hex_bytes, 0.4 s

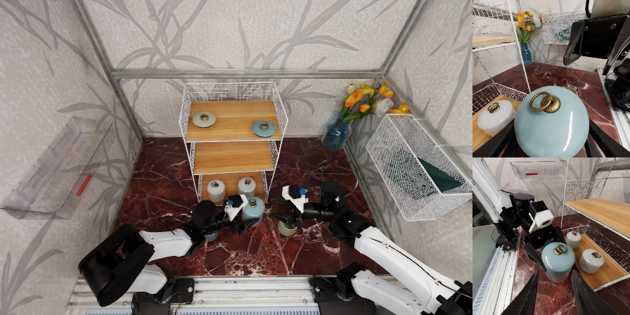R 128 651 322, -93 29 23, 25 4 97, 48. L 56 714 343, 90 16 40, 40 -1 -92, 78. Camera 880, 0 77 63, 100 -1 0

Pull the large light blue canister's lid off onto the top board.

81F84D9FE7EF7E394A7E48007FC80080080080057F
